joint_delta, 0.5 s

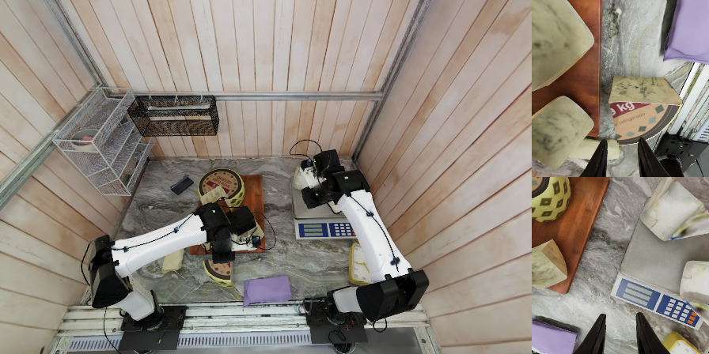R joints 13 80 88 -71 -4 -8, 308 -226 258, 42 17 -89, 36 -93 -1, 25. L joints -59 95 85 -80 -5 23, 162 62 153, 6 5 -100, -99 -13 -7, 30. Camera -114 -66 890, 63 -2 -77, -2 -100 0

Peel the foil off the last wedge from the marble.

L564521487589546268499
